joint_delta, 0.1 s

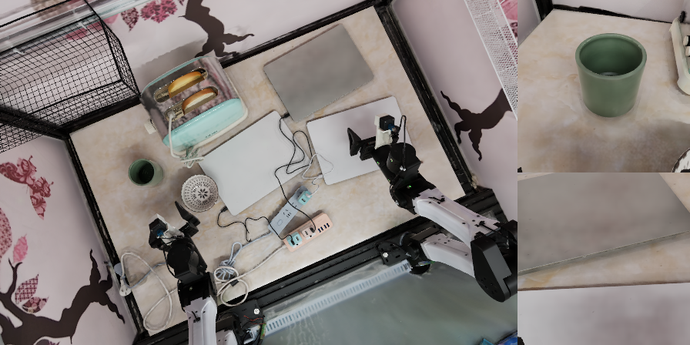R joints 3 86 25 33 6 8, 384 -297 88, 88 -5 -47, -10 -99 -8, 95. L joints -1 80 23 32 -15 -7, 375 335 113, 88 24 -41, 25 -97 -1, 81. Camera 327 70 959, 7 -3 -100, -39 -92 0

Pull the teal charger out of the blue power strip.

R553435580273573605492 L433412583218461406479
